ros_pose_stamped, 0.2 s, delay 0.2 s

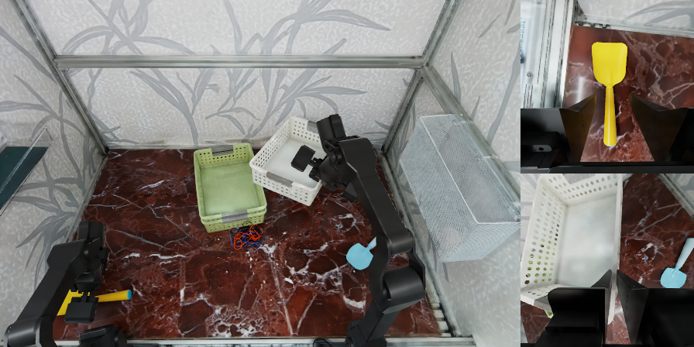R 391 -226 243, 45 4 -89, -46 -85 -27, 4. L 149 401 64, -3 37 -93, 100 9 1, 49. Camera -122 -55 887, 64 0 -77, -1 -100 0
right_pose: {position: {x: 0.3908, y: -0.2264, z: 0.2425}, orientation: {x: -0.936, y: 0.263, z: -0.217, w: 0.081}}
right_gripper: {position: 0.0042}
left_pose: {position: {x: 0.1493, y: 0.4008, z: 0.0644}, orientation: {x: -0.660, y: -0.727, z: -0.129, w: 0.135}}
left_gripper: {position: 0.0495}

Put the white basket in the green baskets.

right_pose: {position: {x: 0.4349, y: -0.0905, z: 0.2156}, orientation: {x: -0.963, y: -0.036, z: -0.218, w: 0.158}}
right_gripper: {position: 0.0000}
left_pose: {position: {x: 0.1491, y: 0.4006, z: 0.0642}, orientation: {x: -0.660, y: -0.727, z: -0.129, w: 0.135}}
left_gripper: {position: 0.0494}
